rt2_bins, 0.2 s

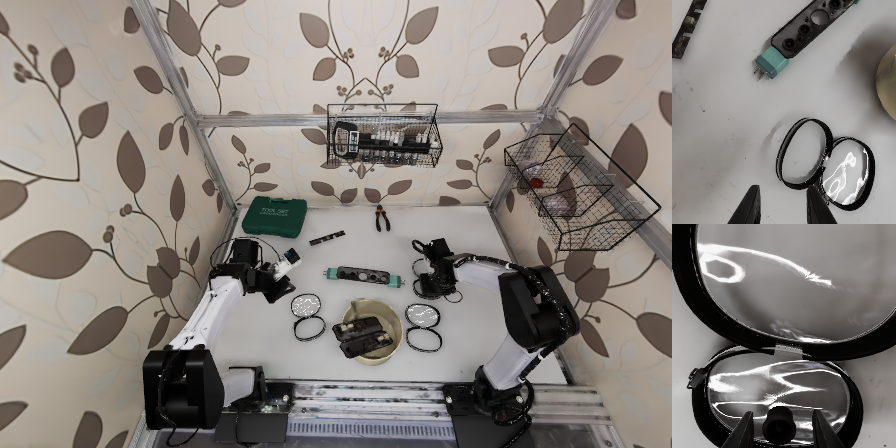R 318 -229 21, 24 1 -97, 4 -100 0, 34. L 271 226 149, 36 -48 -80, -80 -60 1, 28. Camera -145 48 887, 66 4 -75, 1 -100 -4

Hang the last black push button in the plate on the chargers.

0 128 127 127 126 128 127 175 128 128 128 128 128 128 150
